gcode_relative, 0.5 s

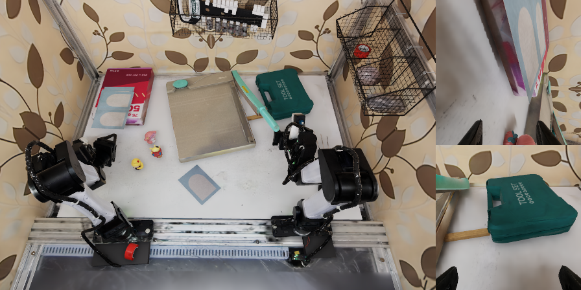R 348 -299 98, 95 3 -30, 1 -100 -4, 93. L 339 381 63, 90 -15 -41, 35 -29 89, 46. Camera -185 -30 919, 50 0 -87, -3 -100 -2

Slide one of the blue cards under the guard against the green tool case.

T2 G91 G1 X7.4 Y13.4 Z-1.4 A-6.8 B-2.5 C4.3 S46.5
